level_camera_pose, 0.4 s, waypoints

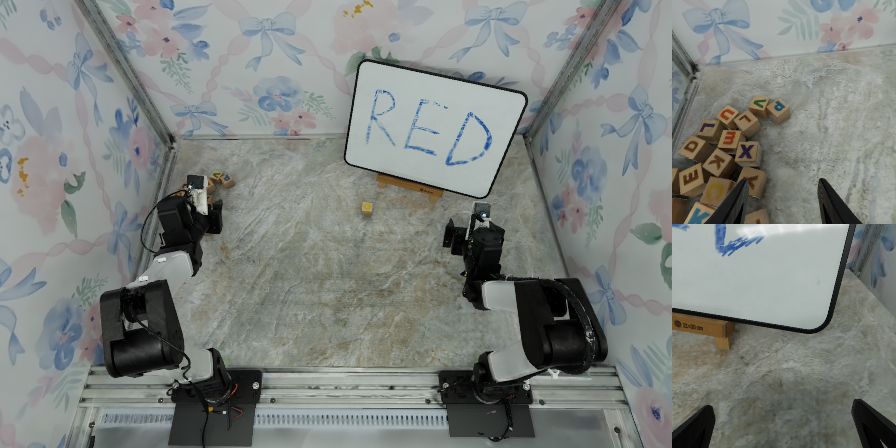R 329 892 486, 15 41 90, 99 -8 -13, 93. L -342 847 532, 4 48 87, 99 7 -9, 48. Camera 972, -2 88 48, 100 2 0
R582723371515541590599492487093 L414712383504548587599507491048

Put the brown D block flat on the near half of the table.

L392717404514586550594505465047
